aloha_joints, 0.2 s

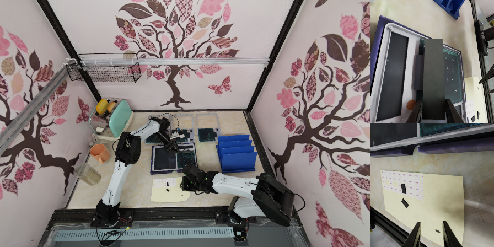R joints 56 75 29 -13 -9 57, 139 -48 42, 15 51 -84, 8 -86 -51, 27. L joints -25 145 120 -75 52 51, 353 -13 50, -43 -67 -61, -79 -5 61, 29. Camera -127 -62 892, 64 0 -77, -2 -100 -1
[-0.434, 2.535, 2.098, -1.301, 0.906, 0.898, 0.31, 0.973, 1.300, 0.510, -0.229, -0.165, 0.991, 0.30]

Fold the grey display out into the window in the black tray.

[-0.428, 2.544, 2.108, -1.343, 0.930, 0.906, 0.28, 0.973, 1.300, 0.510, -0.229, -0.165, 0.991, 0.30]
